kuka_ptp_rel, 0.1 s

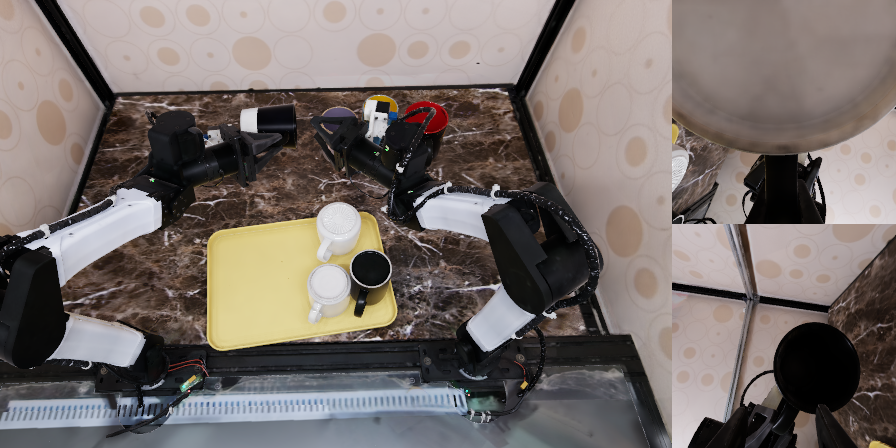R joints 29 91 44 48 -21 81, 377 -26 243, 64 77 1, 12 -8 -99, 46. L joints -23 80 47 18 33 -99, 354 59 236, 54 -81 -22, 37 0 93, 14. Camera -167 -45 821, 51 -1 -86, -3 -100 -1

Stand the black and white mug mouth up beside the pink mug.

R: PTP_REL {A1 0.40, A2 1.66, A3 1.94, A4 -0.05, A5 0.11, A6 0.17}
R: GRIP(53.7)
L: GRIP(0.0)
